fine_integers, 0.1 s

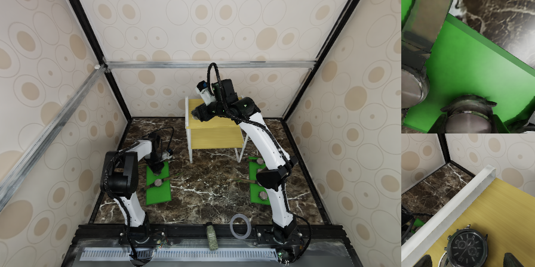R 434 54 378, 58 59 -56, 70 -72 -4, 63. L 315 295 31, -1 2 -100, -74 -67 0, 39. Camera -119 53 876, 64 0 -77, 0 -100 1
43429,5413,37796,-23052,-9097,-12042,6281,31492,29501,3092,-28649,12644,241,3892

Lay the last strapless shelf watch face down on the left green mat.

44824,6664,35051,-23271,-9105,-11664,5790,31511,29463,3022,-28677,12598,192,3546
